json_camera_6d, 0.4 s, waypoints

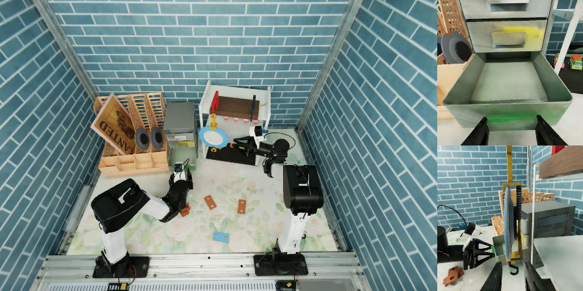R 73 -10 845, -97 -23 6, 21 -72 66, 26. L -171 121 943, -6 -63 78, 100 -5 5, 50. Camera 894, 1 -64 -77
{"right": {"position": [0.073, -0.010, 0.845], "rotation": [0.109, -0.650, -0.752, 0.213, -0.724, 0.656], "gripper": 0.026}, "left": {"position": [-0.171, 0.121, 0.943], "rotation": [-0.006, -0.779, -0.627, 0.998, -0.045, 0.046], "gripper": 0.050}}

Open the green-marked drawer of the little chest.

{"right": {"position": [0.073, -0.010, 0.846], "rotation": [0.109, -0.644, -0.757, 0.212, -0.729, 0.651], "gripper": 0.026}, "left": {"position": [-0.173, 0.140, 0.927], "rotation": [-0.018, -0.782, -0.623, 0.998, -0.051, 0.035], "gripper": 0.039}}
